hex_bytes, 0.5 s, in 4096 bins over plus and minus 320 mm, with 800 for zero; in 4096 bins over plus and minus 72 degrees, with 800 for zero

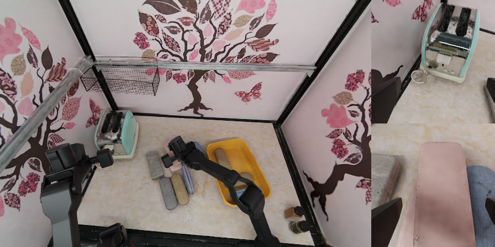R -60 792 456, -36 73 58, 85 0 53, 85. L -376 568 307, -27 61 75, 94 0 34, 86. Camera 885, 0 77 64, 100 0 0

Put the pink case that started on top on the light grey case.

7BD7F988D7F580180B029800800800800800800000
